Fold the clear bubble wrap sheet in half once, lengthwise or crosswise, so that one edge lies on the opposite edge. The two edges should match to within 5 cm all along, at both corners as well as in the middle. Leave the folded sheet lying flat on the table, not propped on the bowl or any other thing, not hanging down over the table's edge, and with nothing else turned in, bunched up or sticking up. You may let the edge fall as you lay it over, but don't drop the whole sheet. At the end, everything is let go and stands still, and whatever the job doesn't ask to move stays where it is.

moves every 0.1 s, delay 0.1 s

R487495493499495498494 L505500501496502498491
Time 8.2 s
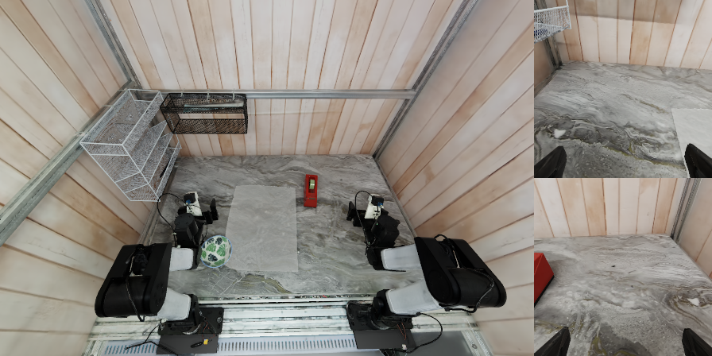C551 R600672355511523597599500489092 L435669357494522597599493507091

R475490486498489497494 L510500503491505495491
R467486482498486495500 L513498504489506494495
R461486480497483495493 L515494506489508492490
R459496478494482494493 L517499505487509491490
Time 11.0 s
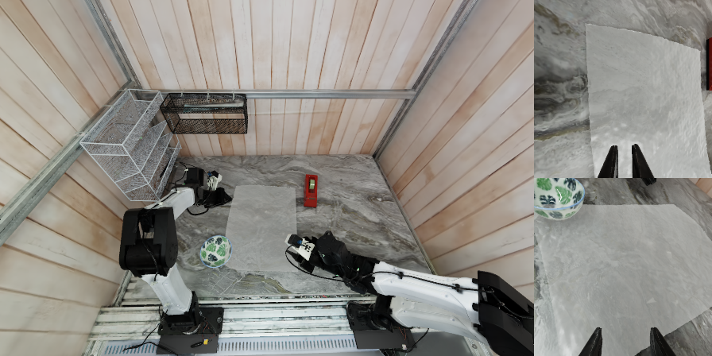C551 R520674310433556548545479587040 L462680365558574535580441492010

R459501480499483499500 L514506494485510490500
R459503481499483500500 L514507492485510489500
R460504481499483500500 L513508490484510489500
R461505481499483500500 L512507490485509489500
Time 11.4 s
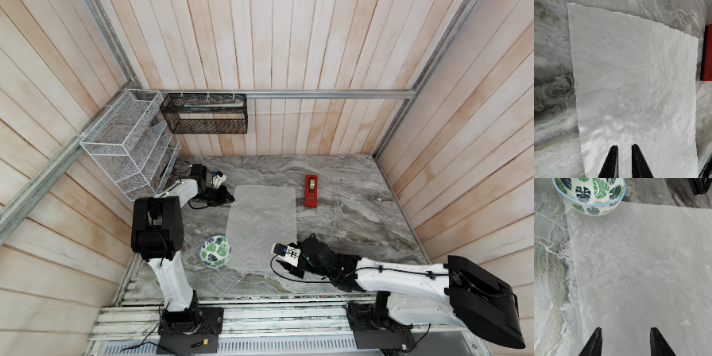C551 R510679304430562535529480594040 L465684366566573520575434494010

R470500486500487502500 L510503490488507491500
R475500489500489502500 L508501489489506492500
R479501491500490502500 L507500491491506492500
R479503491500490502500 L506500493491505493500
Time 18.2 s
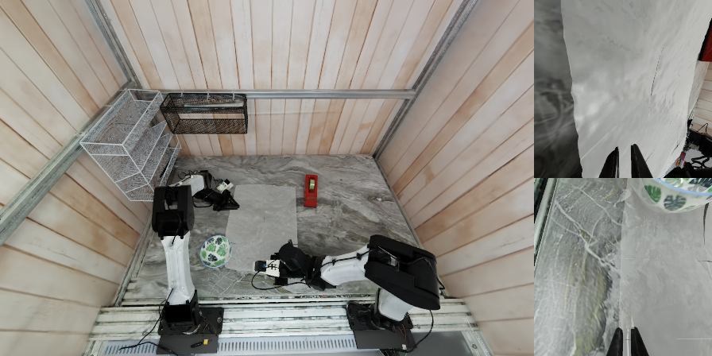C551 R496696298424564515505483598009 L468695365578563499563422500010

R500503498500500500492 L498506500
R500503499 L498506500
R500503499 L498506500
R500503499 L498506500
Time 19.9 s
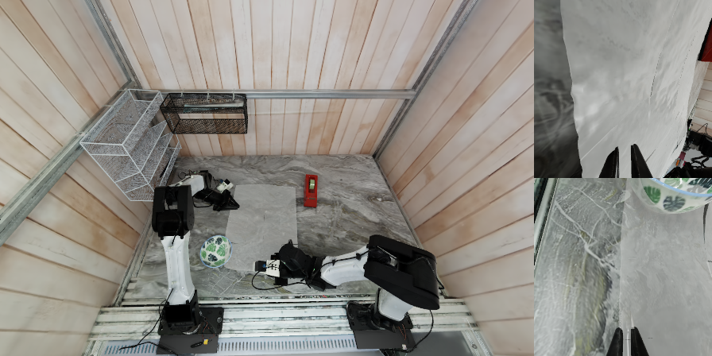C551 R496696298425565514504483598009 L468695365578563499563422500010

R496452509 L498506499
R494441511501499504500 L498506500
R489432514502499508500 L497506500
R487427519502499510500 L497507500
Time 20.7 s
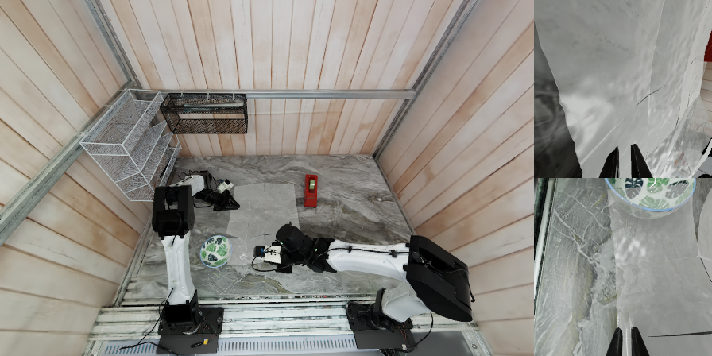C551 R500681304434575510503489599009 L469695365578562499562421500010

R482427530508500515500 L497506500
R481429528509500516500 L496507499499500503500
R481427534509500517500 L496507499499500503500
R482428538509500516500 L496506499499500503500
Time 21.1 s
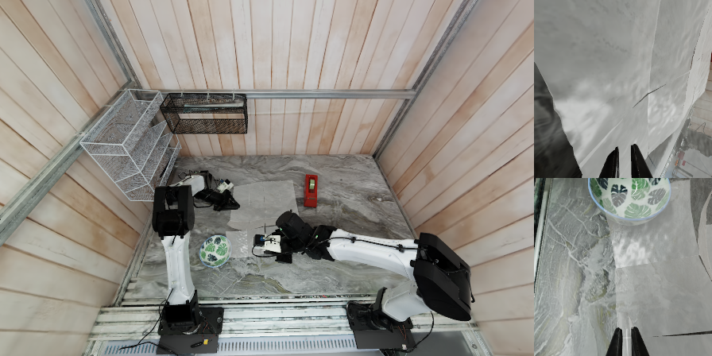C551 R500674310435575508502491600009 L469695365579562499562421499010

R481431535510500516500 L497507499499500503500
R482433537510500516500 L497507499499501504500
R484439539509499514500 L496507498499501504500
R484435549510499514500 L496507498499500504500
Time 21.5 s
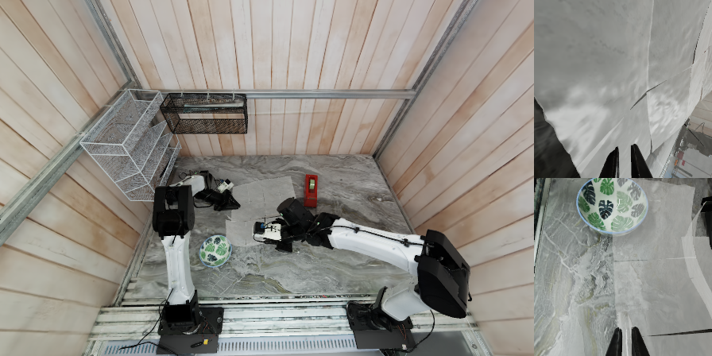C551 R500668316434575507503493600010 L469695365579561499561421499009

R483437543512500515500 L495507499499500504500
R484437541512499515500 L496507499499500504500
R485439544512499514500 L495507498499500505500
R484441543513499515500 L495507498499500505500
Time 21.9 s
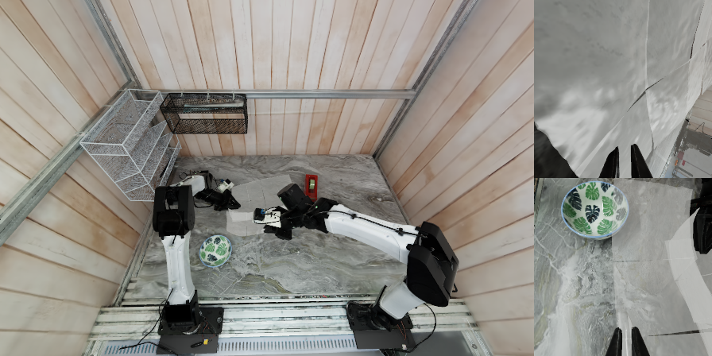C551 R499663327434575505503496600010 L470695365579561499561421498009

R485440548515500515509 L495507498499500505500
R487440549515499514500 L494507498498500505500
R484440545516499515500 L494507498498500505500
R485444549515499515500 L494507498498500505500
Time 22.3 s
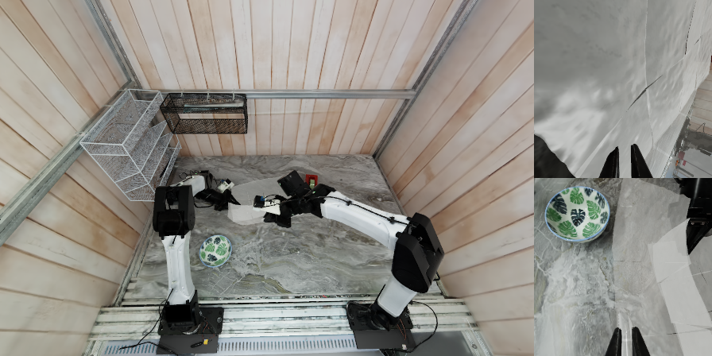C551 R500659338434574508506494600010 L470695365579561499561421498009

R485452546513498514500 L494506498498500505500
R483456551512497514500 L494506498498500505500
R485460555512497514500 L494506498498500505500
R486462555513496514500 L494507498498500505500
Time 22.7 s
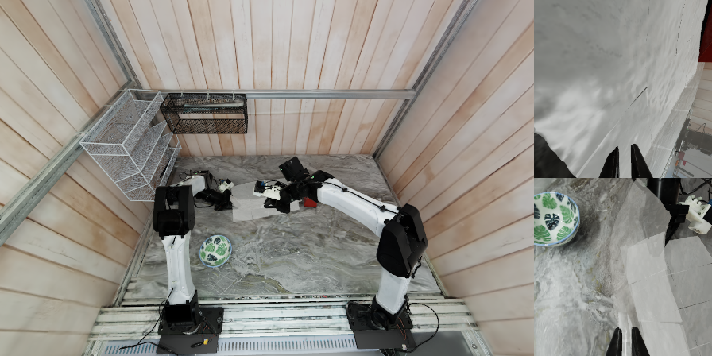C551 R500659349434574509507494600010 L470695365579561499561421498009

R486463554513496514500 L494506498498500505500
R486468552513496513500 L484499497498500505500
R486472551513496512500 L473492497498500506500
R487474550513496512500 L465486496498500507500
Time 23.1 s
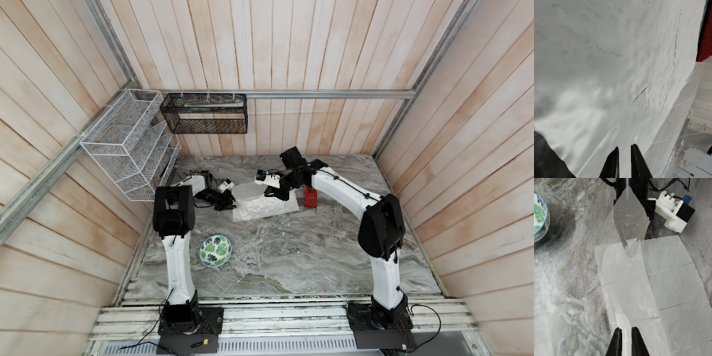C551 R500663362433573508506495600010 L469695365579561499561421498009

R488479550513497512500 L458482495498500508500
R488482549513497512500 L459477493499500506500
R488484547514497512500 L467471493500500503500
R490489546514497511500 L476468492501501502500
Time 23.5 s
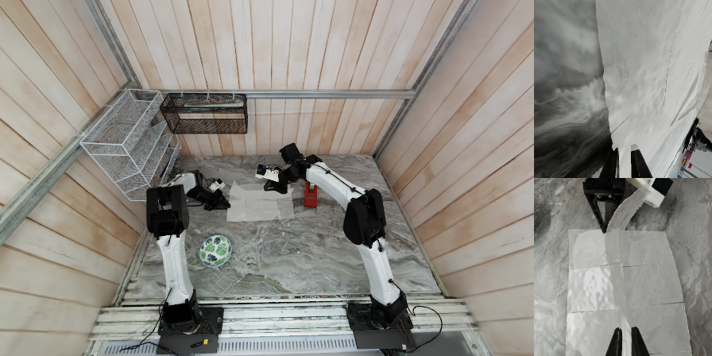C551 R499670375431572507505495600010 L454695363571570497570429501009

R492494544513498510500 L483463494
R492496542513498509500 L491460496503501498500
R492499532511498507500 L497460499504500497500
R492505524509498505500 L501461501504499496500
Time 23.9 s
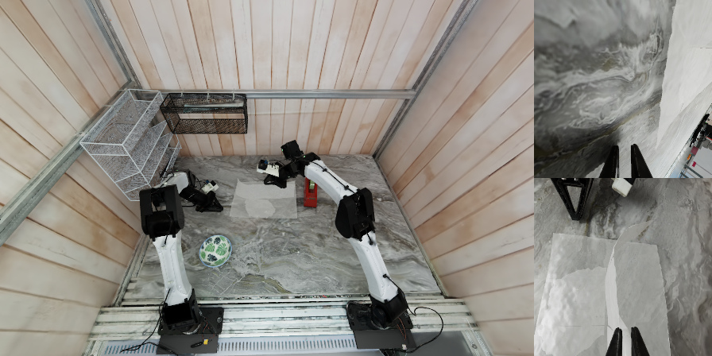C551 R499672385427568512506489599009 L450695361569572494572431501009

R492509518507498504500 L503462504505499496500
R492512514505498503500 L503462505505499496500
R492513512504498503500 L504461506506498495500
R491500515507498505500 L504461507506498495500
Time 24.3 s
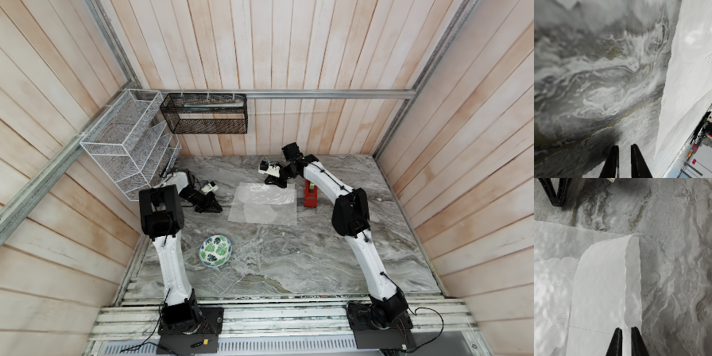C551 R501684386430571507505495600009 L449694360568573493573431502009

R488477520513498508500 L504464506506498495500
R486463524517498510500 L504469507506498496500
R485461526518498510500 L504479505504499496500
R485464527517498510500 L503491502502499497500
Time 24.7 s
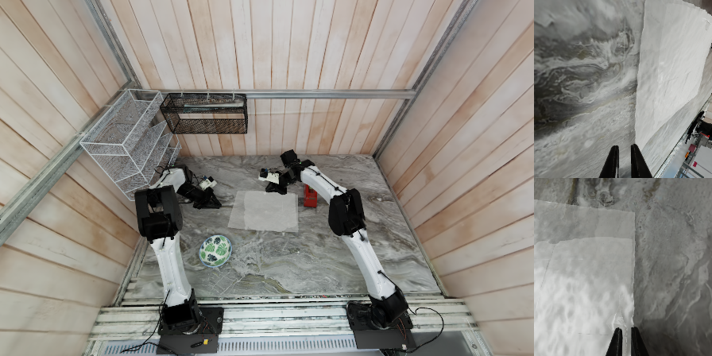C551 R501689385431572504505498600009 L450685362571571498571429499009

R485466527517499510500 L502501500
R486466525516499510500 L501504499
R487464523516499510500 L500505498
R487464523516499510500 L500505498
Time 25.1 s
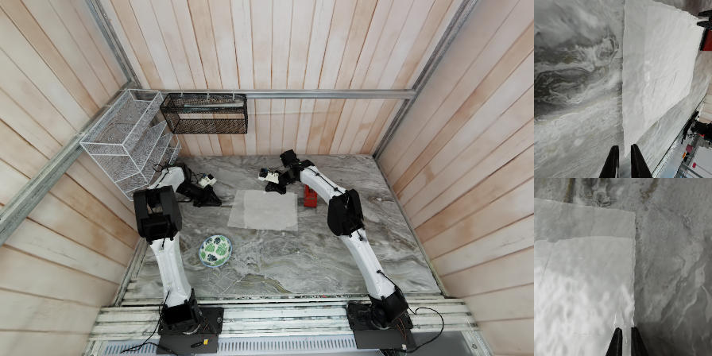C551 R501690386431572505505497600009 L450684362572569498569428499009

R487464523515499510500 L499505499
R487464522515499510500 L499503501
R487464522515499509500 L499503501
R488465521515499509500 L499503501
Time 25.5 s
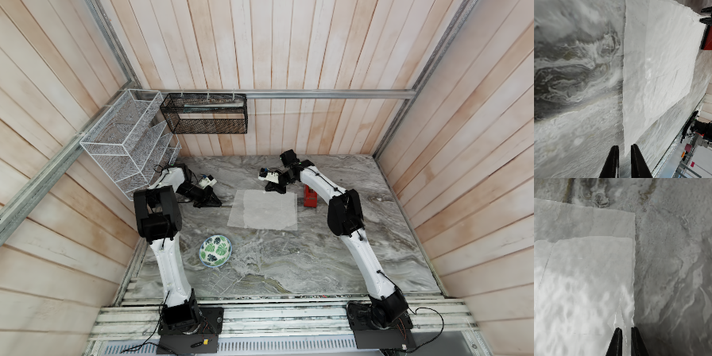C551 R500688387430571508505494600009 L450685362572569498569428499009

R489468519513499508500 L499502500
R491475513510499507500
R494479510508499505500
R496486506505499504500
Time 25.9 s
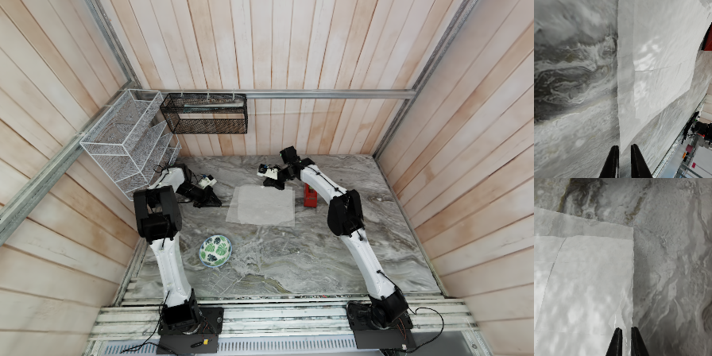C551 R498684391426566512505487599009 L450685362572569498569428499009

R498490503503499502500
R499492501
R500493501
R501496500
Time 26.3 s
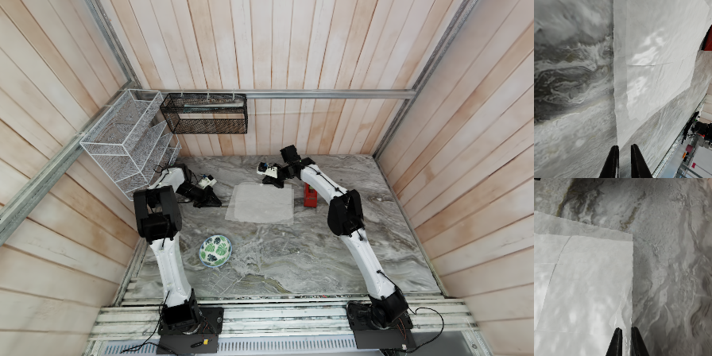C551 R497682392425565513504484599009 L450685362572569498569428499009

R501497499
R501498499
R501499498
R501499498
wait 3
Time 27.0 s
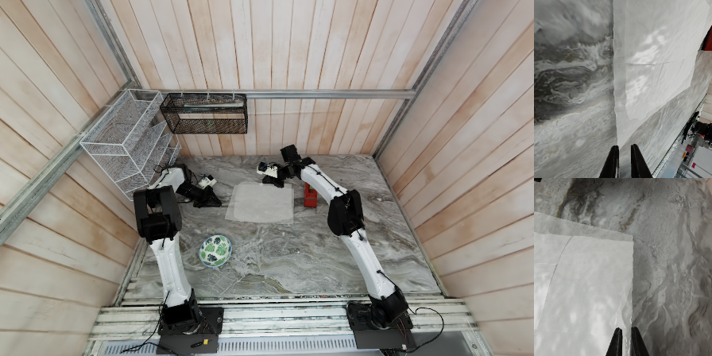C551 R497682392425565513504484599009 L450685362572569498569428499009

hold
hold
hold
hold
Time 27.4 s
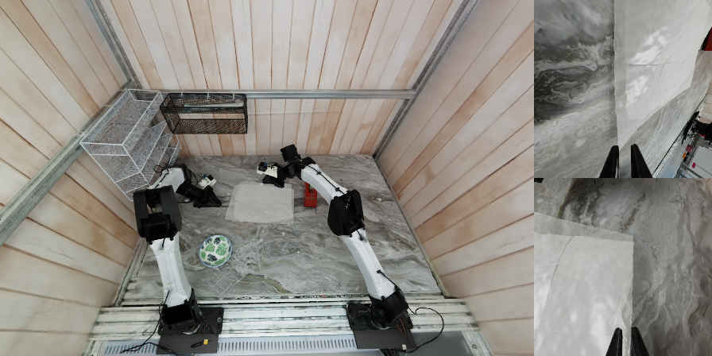C551 R497681392425565513504484599009 L450685362572570498570428499009

R500502500
R500503500
R500503500
R500503500499501500516
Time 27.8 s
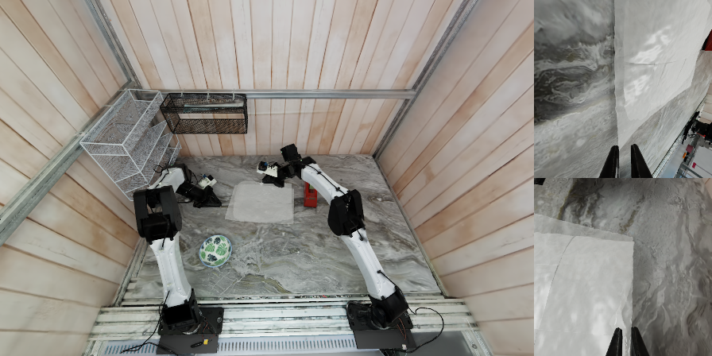C551 R497680392425564514504484599009 L450685362572570498570428499009

R500503500499501500516
R500503500500500500509
hold
hold
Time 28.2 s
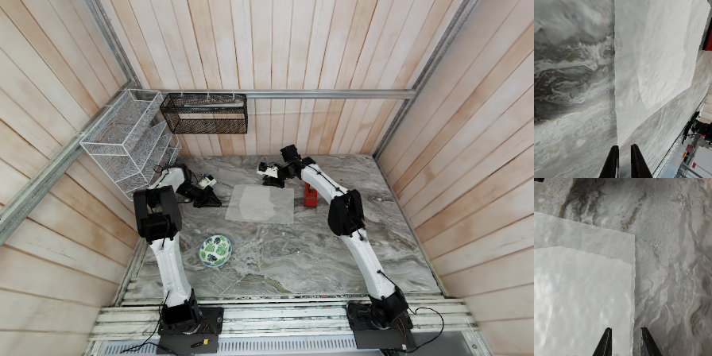C551 R497681391425565513504485599024 L450685362572570498570428499009

hold
R510491499500500500517
R521482497500500500517
R532465489501500500509
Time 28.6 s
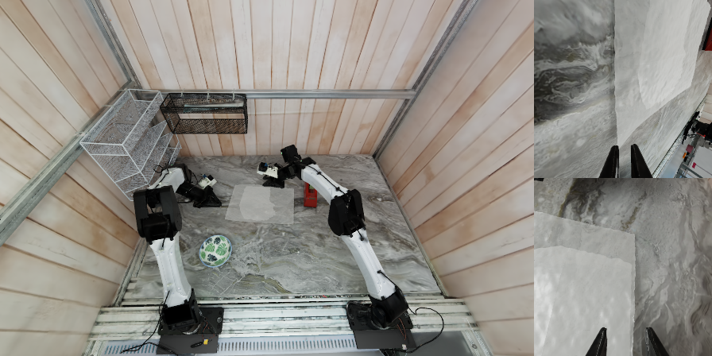C551 R501680390426566513505486599041 L450685362572570498570428499009

R537449481
R533441472
R525441466502498502500
R513465474
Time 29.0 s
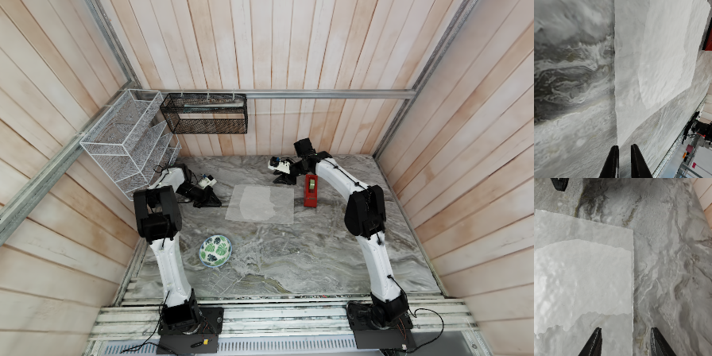C551 R512663385425564517507482598041 L450685362572570498570428499009

R505490484498498500500
R500510493496498499500
R499520494494498498500
R499517495495498498500
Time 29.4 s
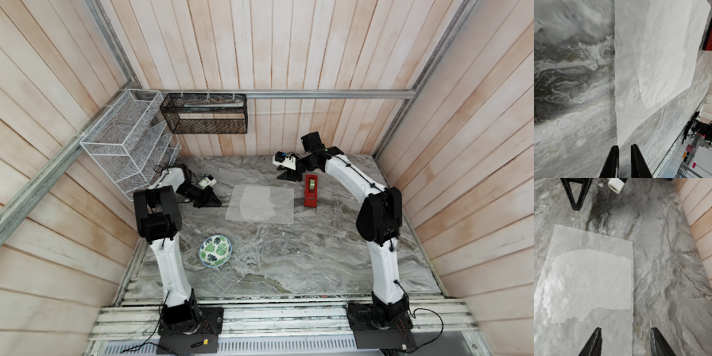C551 R513656382424563518506480598041 L450685362572570498570428499009

R498517495495498499500
R498515497496499499500
R498515498496499499500
R499514499497499499500
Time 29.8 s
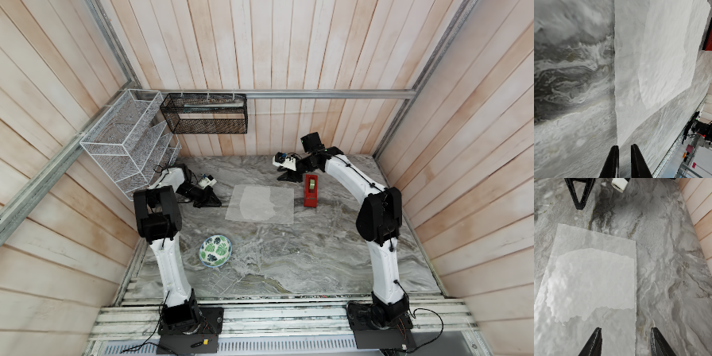C551 R513657381424564516505482598041 L450685362572570498570428499009

R500511500
R500504500
R500498500
R500496500
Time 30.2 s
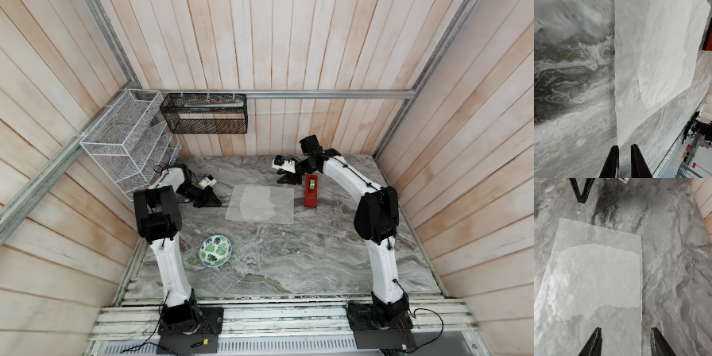C551 R513661381425565513504485599041 L450685362572570498570428499009

R500497501
R500497501
R500497501
R500497500
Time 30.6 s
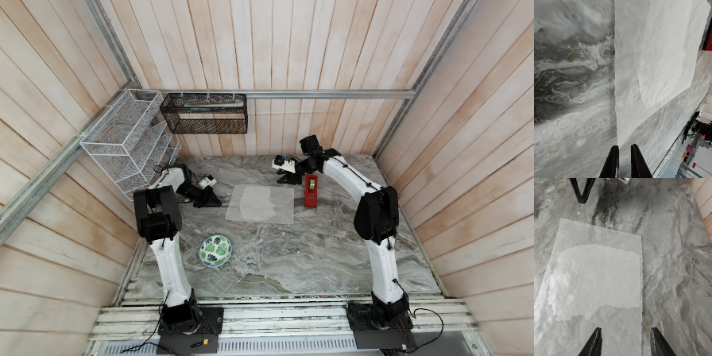C551 R513661381425565513504485599041 L450685362572570498570428499009

R500497500
R500497500
R500497501
R500497500
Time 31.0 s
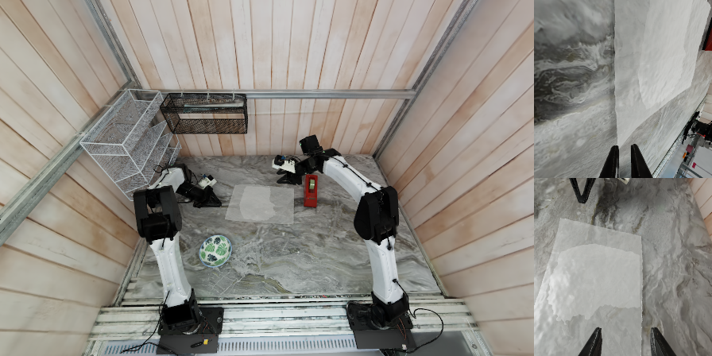C551 R513661381425565513504485599041 L450685362572570498570428499009

R500497500
R500497501
R500497501
R500497500
